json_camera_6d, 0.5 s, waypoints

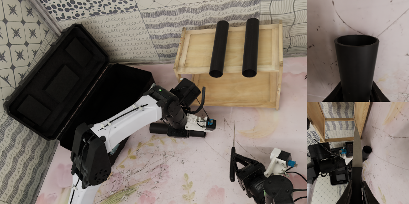R 231 161 770, -36 -52 77, 38 68 63, 18. L 109 97 957, 32 42 85, -18 91 -38, 38. Camera 866, -30 -53 -79
{"right": {"position": [0.231, 0.161, 0.770], "rotation": [0.853, -0.519, 0.047, 0.378, 0.678, 0.630], "gripper": 0.018}, "left": {"position": [0.109, 0.097, 0.957], "rotation": [0.932, 0.031, -0.361, -0.177, 0.909, -0.378], "gripper": 0.038}}

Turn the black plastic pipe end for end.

{"right": {"position": [0.231, 0.161, 0.770], "rotation": [0.853, -0.519, 0.047, 0.378, 0.678, 0.631], "gripper": 0.000}, "left": {"position": [0.087, 0.102, 0.912], "rotation": [0.861, -0.505, -0.059, 0.399, 0.743, -0.538], "gripper": 0.000}}
